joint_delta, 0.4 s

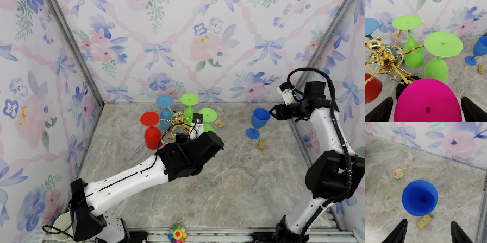R joints -14 107 103 -49 -23 -26, 486 -357 235, 63 25 -74, 34 -94 -3, 59. L joints -61 87 86 -43 -44 -34, 292 17 307, 85 -12 -51, -14 -99 0, 92. Camera -110 62 902, 62 1 -78, 1 -100 -1

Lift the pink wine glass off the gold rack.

R499500500500497500501 L500500500501500502473
